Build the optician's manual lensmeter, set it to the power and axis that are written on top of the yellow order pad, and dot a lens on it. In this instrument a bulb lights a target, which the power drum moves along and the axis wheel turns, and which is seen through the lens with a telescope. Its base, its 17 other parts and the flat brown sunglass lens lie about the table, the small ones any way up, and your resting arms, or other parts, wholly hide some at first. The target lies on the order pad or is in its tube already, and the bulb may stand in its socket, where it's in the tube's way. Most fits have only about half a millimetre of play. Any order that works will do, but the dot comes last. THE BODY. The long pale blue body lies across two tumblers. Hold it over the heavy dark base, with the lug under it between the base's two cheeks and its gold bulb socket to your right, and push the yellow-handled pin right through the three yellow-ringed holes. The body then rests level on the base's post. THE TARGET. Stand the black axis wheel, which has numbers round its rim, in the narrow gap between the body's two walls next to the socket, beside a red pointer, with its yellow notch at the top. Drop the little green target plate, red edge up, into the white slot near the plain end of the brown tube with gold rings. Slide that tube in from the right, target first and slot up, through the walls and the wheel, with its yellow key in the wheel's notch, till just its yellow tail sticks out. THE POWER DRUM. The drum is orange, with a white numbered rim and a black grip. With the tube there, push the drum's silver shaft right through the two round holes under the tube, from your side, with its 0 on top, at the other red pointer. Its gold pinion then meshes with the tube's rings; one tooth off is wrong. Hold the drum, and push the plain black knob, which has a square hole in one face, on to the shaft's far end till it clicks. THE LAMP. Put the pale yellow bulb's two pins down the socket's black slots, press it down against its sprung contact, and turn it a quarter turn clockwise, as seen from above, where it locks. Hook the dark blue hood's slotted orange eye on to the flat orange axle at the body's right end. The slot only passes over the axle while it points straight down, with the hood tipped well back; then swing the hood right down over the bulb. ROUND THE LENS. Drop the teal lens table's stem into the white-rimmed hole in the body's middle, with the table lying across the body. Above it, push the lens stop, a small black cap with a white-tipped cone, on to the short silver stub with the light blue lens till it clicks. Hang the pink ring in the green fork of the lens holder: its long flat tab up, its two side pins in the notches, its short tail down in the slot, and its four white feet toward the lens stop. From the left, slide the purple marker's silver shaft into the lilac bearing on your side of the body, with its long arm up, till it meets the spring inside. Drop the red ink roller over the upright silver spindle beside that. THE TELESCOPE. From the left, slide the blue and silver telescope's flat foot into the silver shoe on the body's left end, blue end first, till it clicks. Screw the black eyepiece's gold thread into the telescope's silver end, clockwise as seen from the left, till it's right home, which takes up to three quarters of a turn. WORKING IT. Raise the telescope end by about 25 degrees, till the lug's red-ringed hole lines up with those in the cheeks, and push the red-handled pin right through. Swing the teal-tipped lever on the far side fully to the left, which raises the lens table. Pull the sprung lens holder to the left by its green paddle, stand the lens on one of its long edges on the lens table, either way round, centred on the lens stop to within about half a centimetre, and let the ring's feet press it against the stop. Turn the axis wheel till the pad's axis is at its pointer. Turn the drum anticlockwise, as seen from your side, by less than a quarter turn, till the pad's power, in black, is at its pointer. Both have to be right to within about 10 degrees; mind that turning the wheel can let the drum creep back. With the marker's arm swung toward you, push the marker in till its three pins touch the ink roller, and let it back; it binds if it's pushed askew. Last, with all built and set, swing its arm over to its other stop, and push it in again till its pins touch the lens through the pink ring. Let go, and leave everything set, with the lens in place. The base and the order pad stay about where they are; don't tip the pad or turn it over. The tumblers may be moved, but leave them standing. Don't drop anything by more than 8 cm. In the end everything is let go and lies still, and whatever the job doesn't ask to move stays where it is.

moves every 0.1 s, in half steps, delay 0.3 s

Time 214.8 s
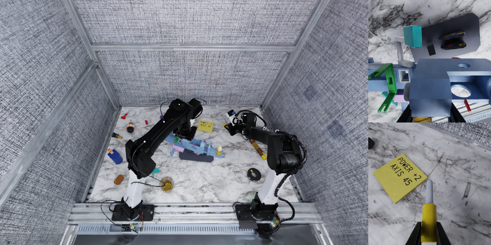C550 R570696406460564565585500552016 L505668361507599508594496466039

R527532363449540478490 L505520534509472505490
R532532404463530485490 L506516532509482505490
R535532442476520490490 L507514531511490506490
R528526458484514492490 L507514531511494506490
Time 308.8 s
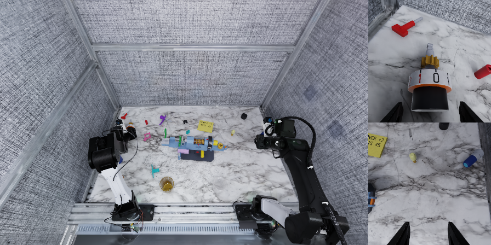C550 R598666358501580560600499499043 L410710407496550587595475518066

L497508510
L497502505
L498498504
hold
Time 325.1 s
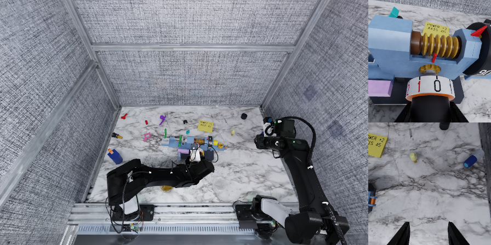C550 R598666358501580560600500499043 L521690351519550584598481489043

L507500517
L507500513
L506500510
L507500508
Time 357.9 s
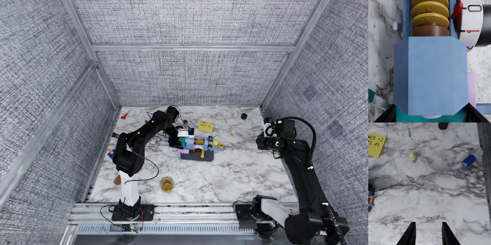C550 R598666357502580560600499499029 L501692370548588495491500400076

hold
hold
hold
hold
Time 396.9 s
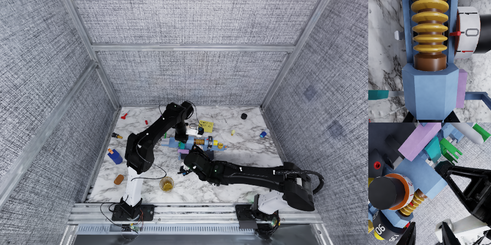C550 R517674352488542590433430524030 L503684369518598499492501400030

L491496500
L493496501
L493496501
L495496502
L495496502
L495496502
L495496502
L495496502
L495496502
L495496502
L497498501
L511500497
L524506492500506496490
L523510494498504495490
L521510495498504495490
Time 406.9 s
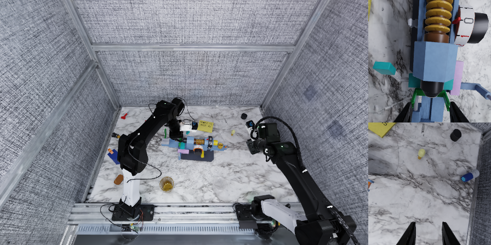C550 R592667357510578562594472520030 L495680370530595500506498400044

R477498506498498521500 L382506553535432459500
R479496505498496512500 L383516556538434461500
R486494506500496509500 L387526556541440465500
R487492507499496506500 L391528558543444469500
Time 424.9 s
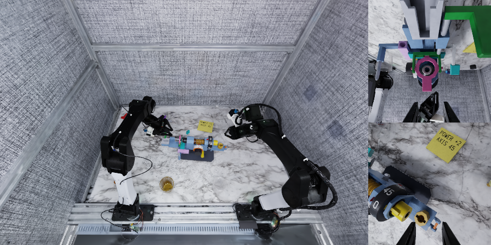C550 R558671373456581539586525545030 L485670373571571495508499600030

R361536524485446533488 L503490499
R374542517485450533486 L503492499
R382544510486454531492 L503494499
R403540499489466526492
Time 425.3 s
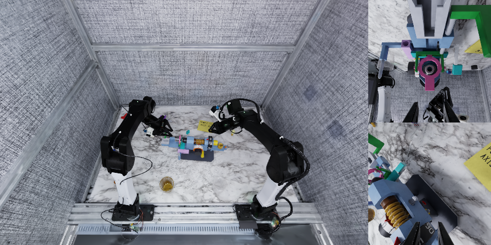C550 R536676382437575520567539563017 L485670372571570494508501600030

R419534491492474520500
R434526484494484515500
R441522487496488512500
R461514489495494509500
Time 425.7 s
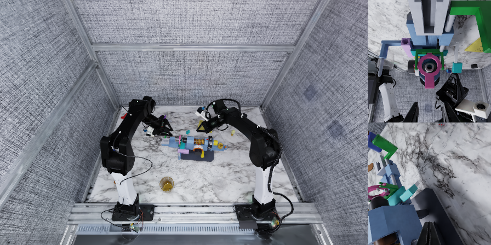C550 R520685387427568504550549571000 L486669372571570494508501600030

R477512488492496507500
R488508489490498506500
R493510487491496504500
R494510486489496503500
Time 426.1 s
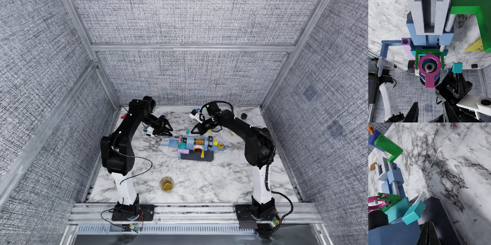C550 R512688387425566502545549575000 L486669372571570494508501600030

R495510484489496503500
R494510486489496503500
R496506487492498503500
R498504490493498501500
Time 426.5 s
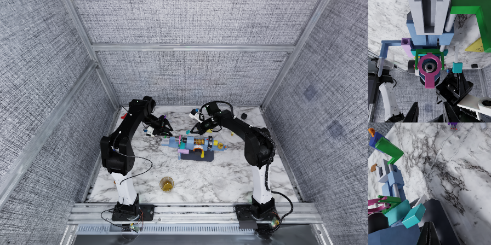C550 R512688387424565501544550574000 L486669372571570494508501600030

R500502491
R501502494
R500502496
hold
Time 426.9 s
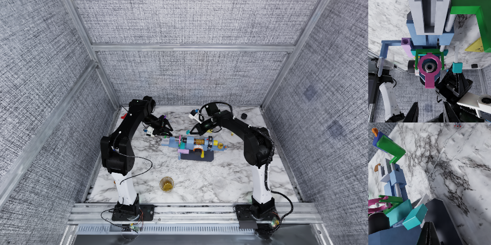C550 R511689386423564499543553573000 L486669372571570494508501600030

hold
hold
hold
hold
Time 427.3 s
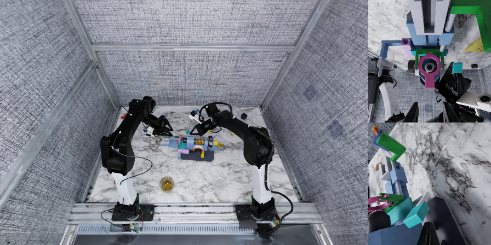C550 R511689385423564497543554572000 L486669372571570494508501600030

R489490503
R479482505
R470476505
R469478504
R467480503
R464480504
R463484506
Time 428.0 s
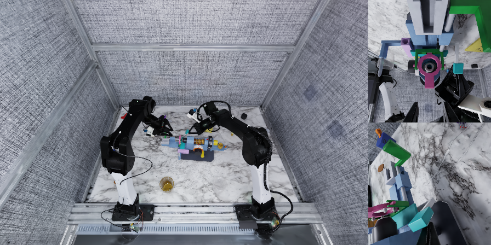C550 R508686385423564497541554573000 L486669372571570494508501600030

R467490507
R477498506
R483502507502504496500
R483504507504504497500
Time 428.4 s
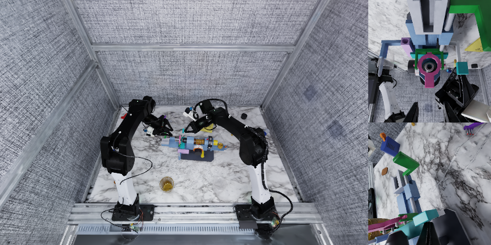C550 R502683385423563496541555573000 L486669372571570494508500600030

R482504509504504497500
R479504509504504497500
R477504513505504498500
R480504512506504497500
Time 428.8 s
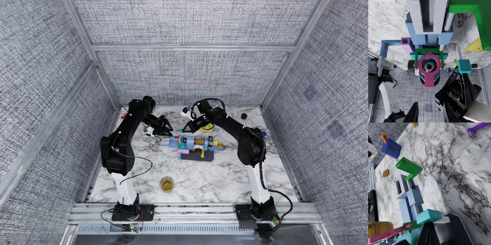C550 R499683385423563495541556572000 L486669372571570494508500600030

R486502513506504497500
R491502513508504497500
R495502513507504499500
R498502512505504498500
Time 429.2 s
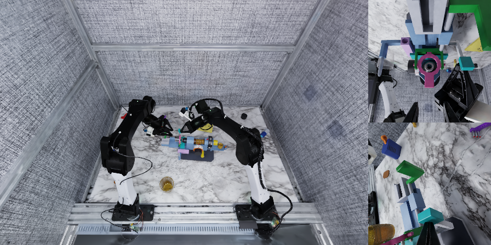C550 R497683385423563495541556572000 L486669372571570494508500600030

R498502512507504499500
R498502512507504499500
R498502512507502499500
R498502508
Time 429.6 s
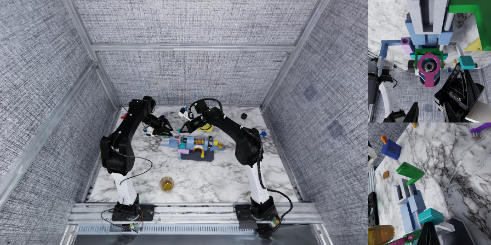C550 R496683385423564495541556572000 L486669372571570494508500600030

R499502506
R499502506
hold
hold
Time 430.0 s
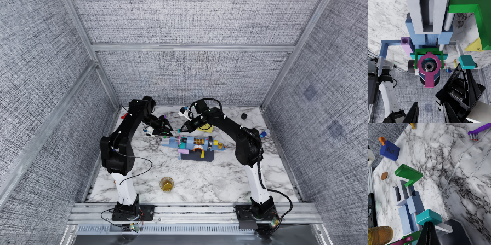C550 R496683386423564497542554572000 L486669372571570494508500600030

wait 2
R513488500 L480510490513508505500
R526476502 L463518481527516509500
R549466501 L431532464546530520506
R567458497498500499500 L406540460565540527506
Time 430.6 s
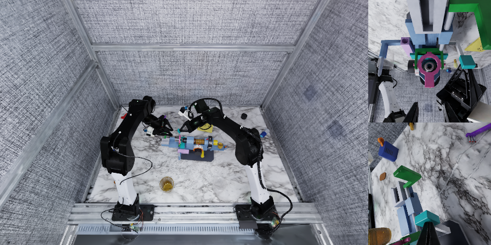C550 R496683387423564498543553573000 L486669372571570494509500600030

R560458493 L387550457574550536507
R544456485 L383554457575558542500
R524454476 L382558459573566547507
R517456473 L379562459568572551505
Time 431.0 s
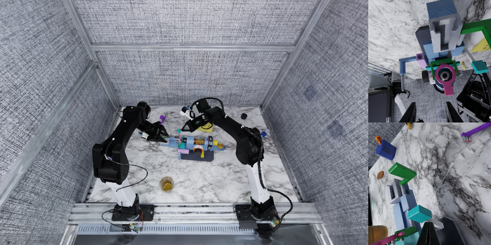C550 R500684389424565499544552574000 L477673363566575498522483596036

R514458473496496503500 L376562456560578554507
R514458473496496503500 L373562454554582557500
R512462477495498504500 L372562451546588558506
R507474483 L369562448539590559500
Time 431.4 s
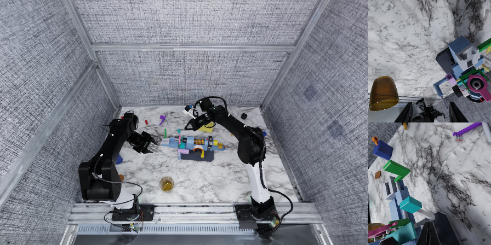C550 R503683390425566500545551573000 L460681353552585508552461576044

R504494488 L369560445530596559507
R503512495 L368560442521598559505
R503516499 L367558440513602557507
R501510503 L366558437505604555505
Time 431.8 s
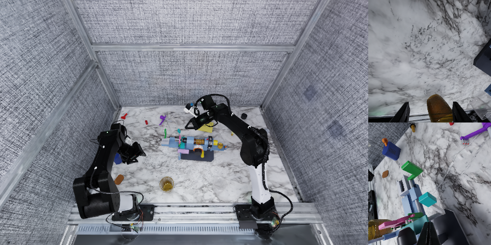C550 R504676387423564499542552574000 L443689343534593511583464543051

R500508504 L364556436496608550507
R500508504 L364556436488610548505
R500508504 L401540457490584536500
R500508504 L438526477490556524500
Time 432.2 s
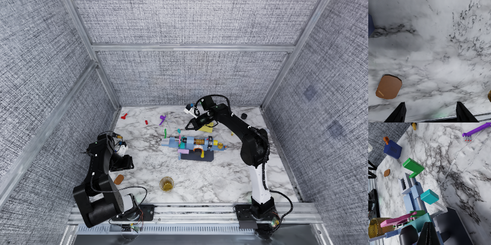C550 R504677386423564498542553573000 L424698332517598507599483501060

R500508504 L466512491493534514500
R500508504 L479510496494518508500
R500508504 L484510496495510506500
R500508504 L486510497493506505500
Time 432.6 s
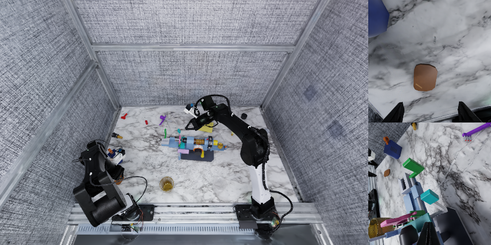C550 R504677386423564498542553573000 L412702326503600502594497467063

R500508504 L488508496494504503500
R500508504 L493504496
R500506504 L496500498
R500506504
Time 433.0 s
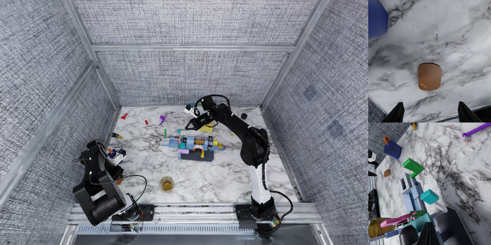C550 R504677386423564498542554573000 L411703326501600500592499461063

R499500502
hold
hold
hold
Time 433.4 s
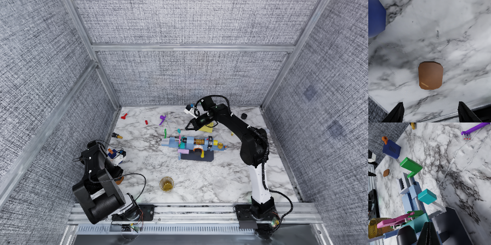C550 R504678386423564497543554572000 L410704325500600498592499460063

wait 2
L501520503
L503538504502502501500
L504544502
L504544502
L501536507502504501500
L501528507
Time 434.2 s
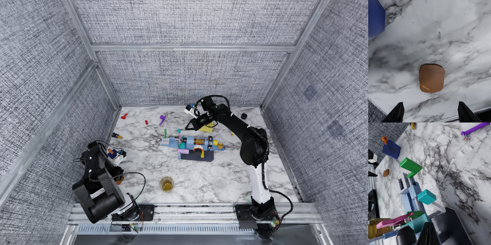C550 R504678386423564497543554573000 L410706325500600498592499460063

L502526505
L503524504
L504520502
L504520500
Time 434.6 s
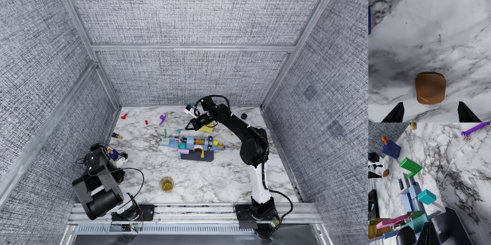C550 R504678386423564497543554573000 L410711325500600498591499460063

L503520499
L505518498
L506520497
L505522498
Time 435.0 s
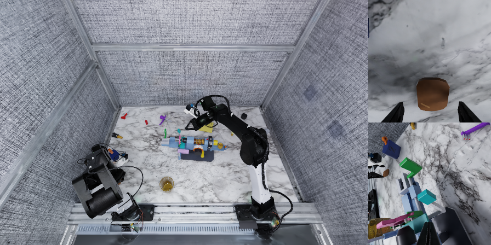C550 R504678386423564497543554573000 L410714326500600499591500459063

L504520497
L504516497
L504510497
L506508497
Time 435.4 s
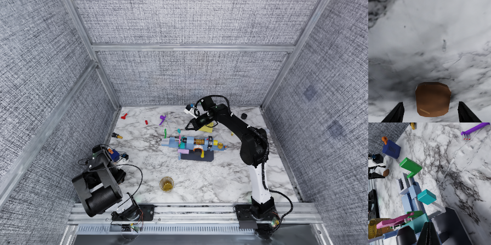C550 R504678386423564497543554573000 L410716326500600499591500459063

L506508497
L506506497
L505506496
L504504497
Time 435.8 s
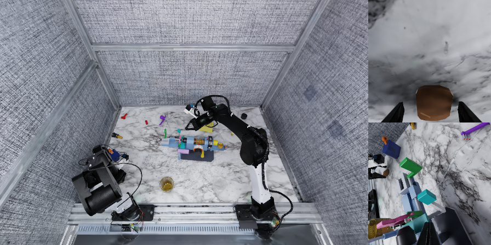C550 R504678386423564497543554573000 L410716326499600499591500459063

L503502499
hold
hold
L500500500502500501462
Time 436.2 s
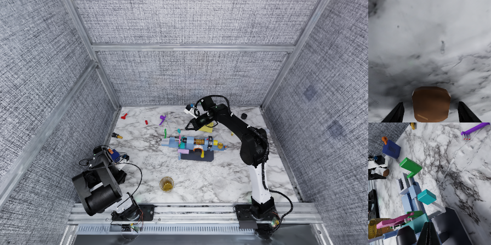C550 R504678386423564497543554573000 L410717326500600499591500459063

L500500500502500501462
L500500500501500498479
L500500500501500498487
L500498500500500500487
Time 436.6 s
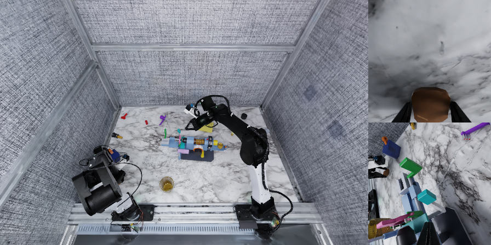C550 R504678386423564497543554573000 L410717326500600499591500459043

L500500500500500500487
L500484500
L500468500
L500444500
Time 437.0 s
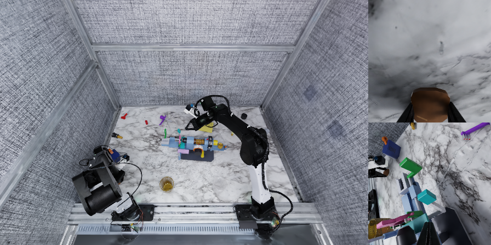C550 R504678386423564497543554573000 L410717326500600499591500458039

L498422504
L497436505
L501460498
L506484492
L505488496
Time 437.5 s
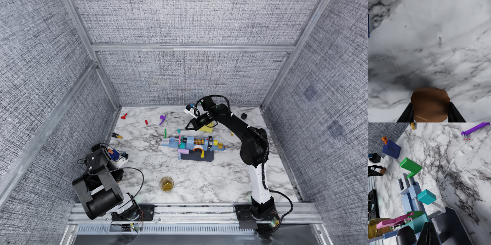C550 R504678386423564497543554573000 L410711326499600500591501458039

L500488500
L499488502
L498488504
L497490505
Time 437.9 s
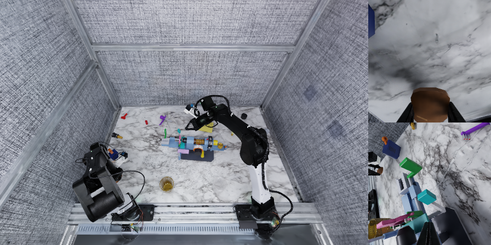C550 R504678386423564497543554573000 L411709325500600498591499458039

L498494504
hold
hold
hold
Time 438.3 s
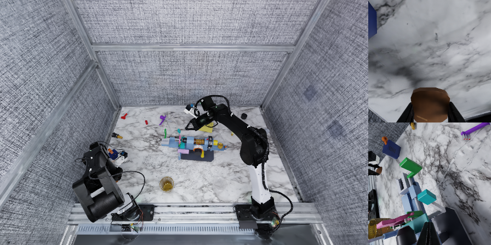C550 R504678386423564497543554573000 L410708325500600498591499458039

R496490487512490504514 L521488511511492497490
R492482471519480507509 L542478520520484492490
R490468450535464516522 L577460534533472481490
R489462435544452523514 L604454538538460470490
R482460423550442529524 L624454540537456456490
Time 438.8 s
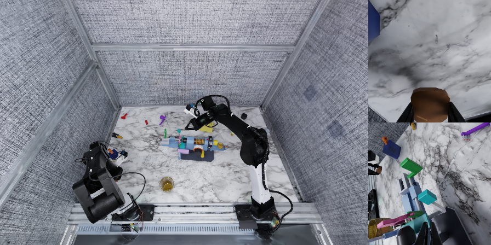C550 R504677386423564498542553574007 L411706327500600501591501459039

R477456418556438531516 L631456539533454445490
R477456418558438535524 L630456541524456436490
R480456417558438535517 L629454542521458430490
R481456420559440538524 L626450548517462425490
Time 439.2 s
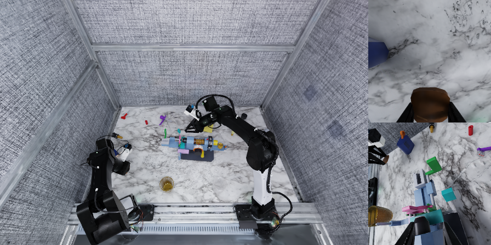C550 R504670378419558496523538590036 L426696334508597525596500470039

R481458420561442539516 L624444556514466422490
R487478439542456528508 L624440560508472421490
R489492460524470519500 L624436565502478418490
R491506482508482511500 L624432565496486417490
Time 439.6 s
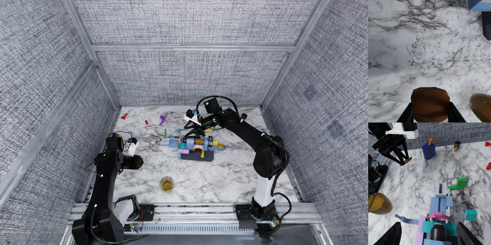C550 R502662367413548489493510599067 L445688339531587538595473484039

R494516486499488506500 L624426569492492417490
R495518488495492504500 L626418570486500418490
R495520488494492503500 L627406573484506419490
R497520489495494502500 L625398572480514422490
